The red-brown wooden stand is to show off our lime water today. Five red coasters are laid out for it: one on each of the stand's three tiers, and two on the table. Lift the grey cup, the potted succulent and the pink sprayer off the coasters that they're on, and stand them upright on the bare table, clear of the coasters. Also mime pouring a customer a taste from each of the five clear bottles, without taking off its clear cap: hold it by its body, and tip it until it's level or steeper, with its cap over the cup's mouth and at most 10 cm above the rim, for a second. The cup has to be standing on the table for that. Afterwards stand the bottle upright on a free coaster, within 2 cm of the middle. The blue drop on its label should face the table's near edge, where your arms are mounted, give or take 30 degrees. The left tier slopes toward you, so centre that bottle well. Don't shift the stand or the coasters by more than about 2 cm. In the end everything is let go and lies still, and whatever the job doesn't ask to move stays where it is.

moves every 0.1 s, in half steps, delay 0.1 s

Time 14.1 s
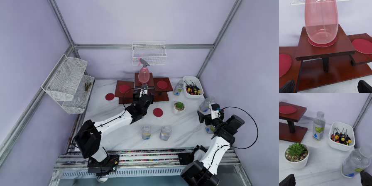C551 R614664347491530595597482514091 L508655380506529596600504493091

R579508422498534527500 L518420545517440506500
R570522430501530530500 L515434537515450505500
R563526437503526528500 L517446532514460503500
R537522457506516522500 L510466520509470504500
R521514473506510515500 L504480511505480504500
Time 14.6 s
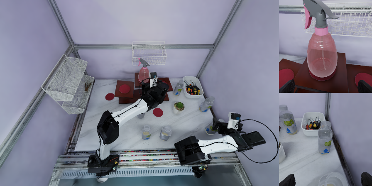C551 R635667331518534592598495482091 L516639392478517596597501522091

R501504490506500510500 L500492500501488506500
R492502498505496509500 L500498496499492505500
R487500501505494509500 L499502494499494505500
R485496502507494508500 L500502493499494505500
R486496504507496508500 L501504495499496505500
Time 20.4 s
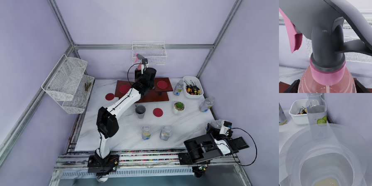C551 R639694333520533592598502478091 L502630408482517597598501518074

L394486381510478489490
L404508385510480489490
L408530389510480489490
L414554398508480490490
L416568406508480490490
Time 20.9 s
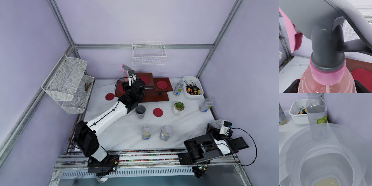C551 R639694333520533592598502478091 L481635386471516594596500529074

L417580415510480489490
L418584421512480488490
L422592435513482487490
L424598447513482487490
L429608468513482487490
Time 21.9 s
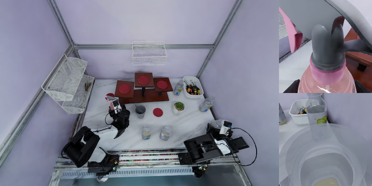C551 R639694333520533592598502478091 L452683368453517587588501547074

L482542513507496496490
L486536511505496497490
L489532504
L491532501
L493528497500500500490
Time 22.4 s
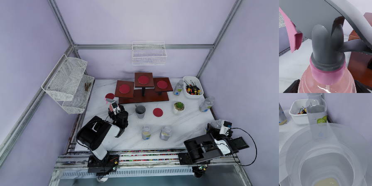C551 R639694333520533592598502478091 L448693371450516585586500550074

L497526495
L497522495
L499524494
L500522496497500502490
L498518497
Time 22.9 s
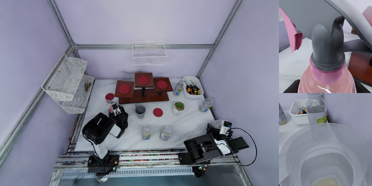C551 R639694333520533592598502478091 L448698371450516585586499550074

L499514498
L502514499
L501512497
L501508497
L499504498
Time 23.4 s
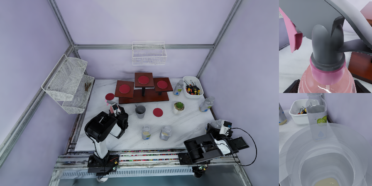C551 R639694333520533592598502478091 L448699371450517585586500550074

L499504498
L501504497
L501504497
L499504498
L499504498
L499504498
L499504498
L499504498
L499504498
L499504498
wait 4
R500500500500500500460 L499500498498498501518
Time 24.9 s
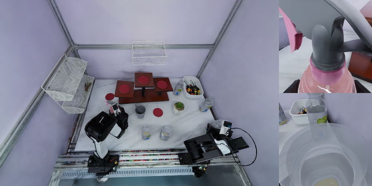C551 R639694333520533592598502478091 L448700371450517585586500550074

R500500500500500500460 L499500498498498501518
R500500500500500500460 L499500498500498500516
R502500499500500500460
R502500499500500500460 L499496503
R500500500500500500460 L501496502
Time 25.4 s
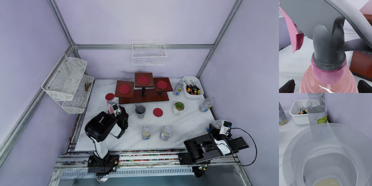C551 R638694333520533592598502478062 L448700370449518585586502551091

R498482501501500502490 L502494480500496500500
R498466501500500504490 L503494459500490500500
R492454502498502513490 L512494435498490504500
R491444505494504517490 L519496419496490505500
R461448521488500530490 L526500403490502506500
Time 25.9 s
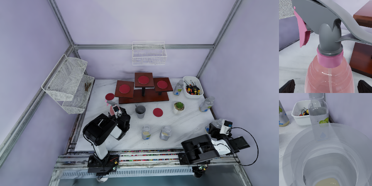C551 R637691333518534592598505479062 L450699365448517584585502552091

R434462534480498545490 L530502394486512508500
R406472545473494556490 L529502392482522509500
R399478546468496559490 L528506395480530510500
R396480544465496558490 L528508399479534512500
R397478543463498555490 L528508402480536514500
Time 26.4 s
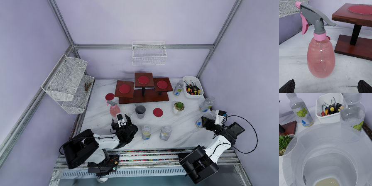C551 R618684343494547588596528491062 L463694347465521591593500536091

R396476544462500553490 L527508405479536515500
R395468546461502549490 L530496410479538512500
R391470548460504547490 L531488407480538510500
R390466549461504544490 L527490405476540510500
R382462552462506541490 L538482400476538510500
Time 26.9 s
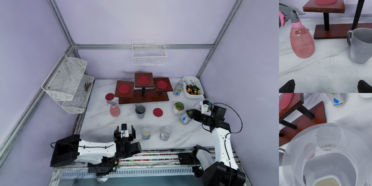C551 R589682352463562569583556495062 L477692328496530595600503503091

R377456555461506540490 L546474398476536510500
R369452554462506539490 L568464403479526508500
R364452553462506539490 L582458411482516506500
R355454547462504539490 L584460429487506505500
R349452543464502538490 L578464444491500505500
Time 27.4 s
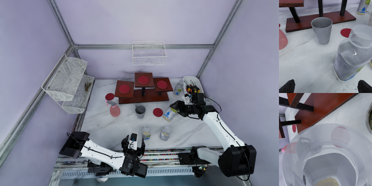C551 R558679358441568543568571481062 L497685307520542588597500477091

R342450536466500537490 L551478465495498508500
R337450527466498537490 L530488480498498508500
R333454513464494533490 L505498492501500509500
R335460505463492531490 L495500499501500509500
R337472488464490529490 L491502501501500509500
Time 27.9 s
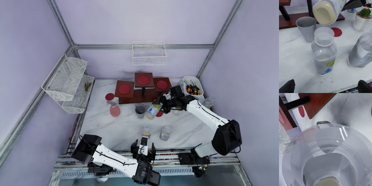C551 R525677359428566518558573464062 L509681301522544587597496478091

R340480474464486526490 L489504502501500509500
R359486467470486520490 L489504502501500509500
R375486470476486519490 L489504502501500509500
R411484483488490514490 L491504501501500509500
R437484496496494512490 L489504502501500509500
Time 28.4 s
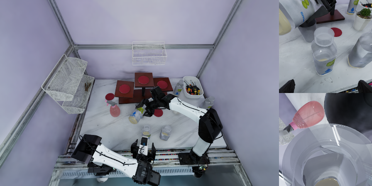C551 R498680349422562493557567453062 L509681301522544587597496478091

R465484507501500509490 L491504501502500508500
R480484514506502506490 L492502502502500508500
R491488520507504503490 L494502501501500506500
R495494519507506500490 L496500500
R495494519507506500490
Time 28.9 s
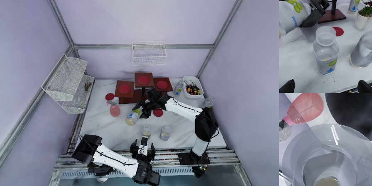C551 R494681347421561489558566452062 L508681301520545587597500478091

R495494519507506500490
R495494519507504500490
R495494519505504501490
R495492515505504501490
R494492513505502501490
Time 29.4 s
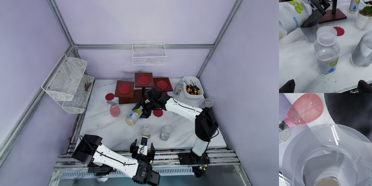C551 R494681347422562490558566452062 L508681301520545587597501478091

R493492511
R493492509
R496496505
hold
hold
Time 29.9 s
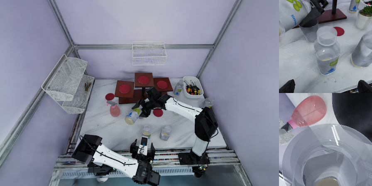C551 R493680349422561492557567453062 L508681301520545587597501478091

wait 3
R501500509512498497490 L510506508499504498500
R500502519524494493490 L517512518500506496500
R493488535545488490490 L523518535499506494500
R488474547560484488490 L526518552500504493500
R483460554572480488490 L527516556500504493500
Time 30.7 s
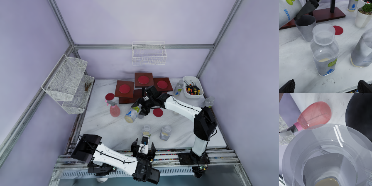C551 R492678354422563499559572463062 L509684304521545587597500476091

R478454557577476489490 L526516555500504493500
R478454560579476488490 L523514547501506495500
R477456563580476485490 L521512543501504495500
R475454564580476485490 L520510537501504495500
R472450566581476484490 L517508536501504495500
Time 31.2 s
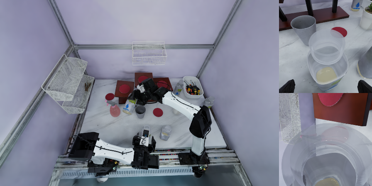C551 R485666368423561519563577508062 L510689314520546587597501477091

R470444567584478485490 L514508531501504495500
R470442567584480485490 L513508530501502495500
R468440568586480484490 L513506525501502495500
R468436571587482486490 L510508524
R469438572589482485490 L509512523
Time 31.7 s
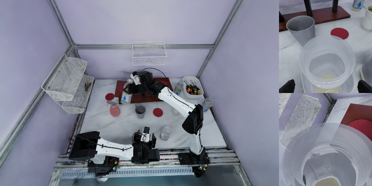C551 R478653382422551537563558552062 L512692320520545587597502477091

R471440573589484485490 L506512522501502497500
R472446575587486486490 L507510519
R474452578586488484490 L506510518501500497500
R480464572578492486490 L505508513
R485472569571494486490 L503506512
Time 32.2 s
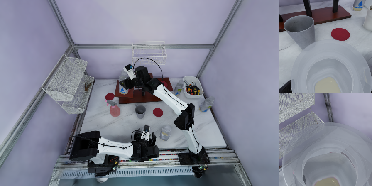C551 R470643395420535549557520580062 L512694323520545587597502477091

R494490564558496489490 L502502508
R496498563550498491490 L501500506
R500508547535500496490 L503498505
R501508532525502499490 L502494503
R505494516516502504490 L502494503
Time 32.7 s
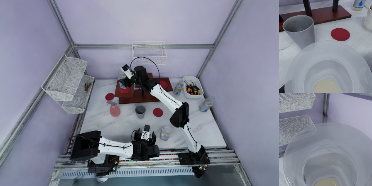C551 R468645404420527553554493584062 L512694323520546587597502476091

R510484506513502506490 L504496502
R513480502510502506490 L503494505
R515468498510502508490 L503494505
R514462496510500508490 L503494505
R510468494507500508490 L505494504
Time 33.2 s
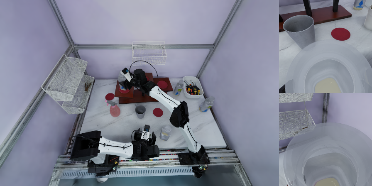C551 R467652406420527553553491584062 L512694323520546587597502476091

R505484492503498505490 L505494504
R499500491499496503490 L505494504
R501500490 L504494502
R502500492 L502496503
R502500492
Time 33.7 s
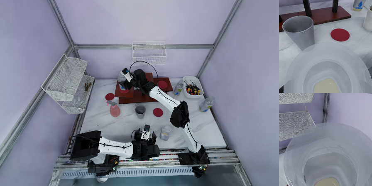C551 R467652406419526553553491584062 L513694323521545587597501476091

R502500492
R502500492
R502500492
R503500493
R503500493
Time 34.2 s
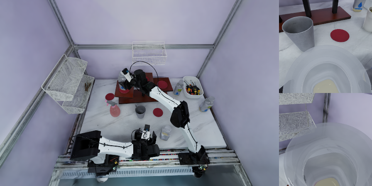C551 R467652405419525553552491585062 L513693323521545587597501477091

R503500493
R501500495
R501500495
R502500496
R502500496
hold
